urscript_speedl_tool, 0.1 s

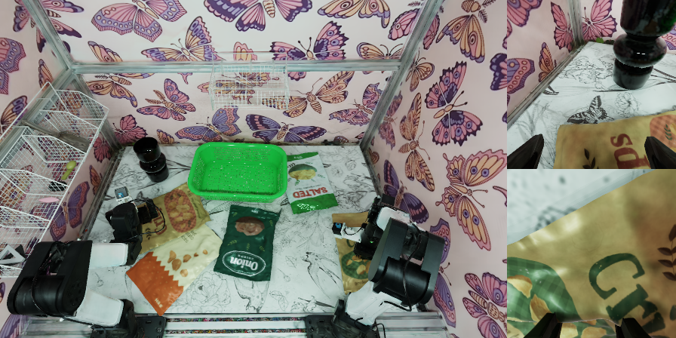R 366 868 343, 3 100 0, 45 -1 89, 50. L -426 792 477, -37 38 85, 92 4 38, 94. Camera 895, 0 78 63, 100 0 0

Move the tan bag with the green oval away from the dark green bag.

speedl(in_tool([0.001, -0.006, 0.008, 0.03, -0.01, -0.02]), a=5) # right
rq_move(117) # right
speedl(in_tool([0.000, 0.000, 0.000, 0.00, 0.00, 0.00]), a=5) # left
rq_move(1) # left
